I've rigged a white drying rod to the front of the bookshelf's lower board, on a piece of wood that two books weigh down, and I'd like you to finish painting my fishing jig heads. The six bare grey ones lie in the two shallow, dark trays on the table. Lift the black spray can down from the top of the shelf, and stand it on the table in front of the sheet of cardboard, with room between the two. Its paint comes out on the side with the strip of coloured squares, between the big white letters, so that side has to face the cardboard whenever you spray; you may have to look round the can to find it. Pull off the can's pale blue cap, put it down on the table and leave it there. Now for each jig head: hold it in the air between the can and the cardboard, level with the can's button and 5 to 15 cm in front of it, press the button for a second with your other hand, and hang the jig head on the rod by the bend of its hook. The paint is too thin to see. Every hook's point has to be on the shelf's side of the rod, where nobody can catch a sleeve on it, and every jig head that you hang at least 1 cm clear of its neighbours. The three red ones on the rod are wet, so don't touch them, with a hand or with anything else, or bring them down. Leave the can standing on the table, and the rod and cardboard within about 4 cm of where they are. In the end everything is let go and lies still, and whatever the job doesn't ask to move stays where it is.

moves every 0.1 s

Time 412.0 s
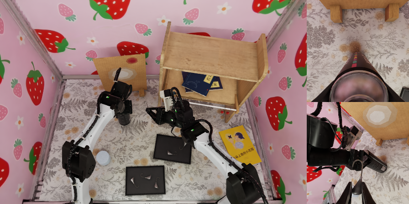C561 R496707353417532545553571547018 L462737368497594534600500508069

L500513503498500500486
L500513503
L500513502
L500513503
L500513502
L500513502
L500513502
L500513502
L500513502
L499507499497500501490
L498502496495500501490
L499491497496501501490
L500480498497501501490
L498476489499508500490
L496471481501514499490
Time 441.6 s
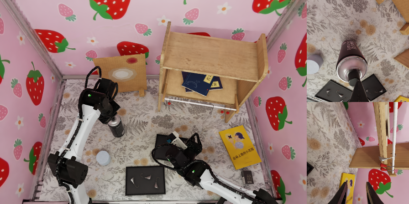C561 R549729329537536586535409523033 L455721352507598518569482571000

R465527477481487518500
R463526476481488517500
R462525476481488517500
R471517483485492513500
R470517483485492513500
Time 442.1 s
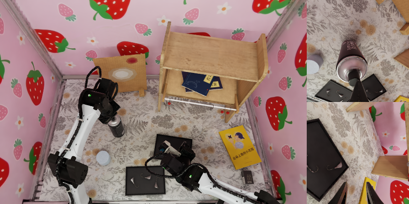C561 R537737320515558580546424547033 L455721352507598518569482571000

R467518481484491513500
R471515484487492511500
R468517482485492511500
R466519481484491511500
R470516484486493509500
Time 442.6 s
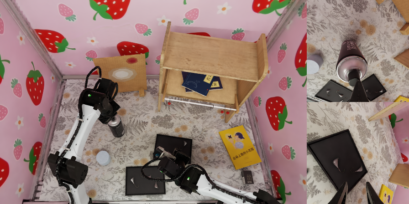C561 R527742313497571570549440563033 L455721352507598518569482571000

R467517481485492511500
R463517480483491513500
R468514483486492511500
R464513482485491512500
R460513479484490514500
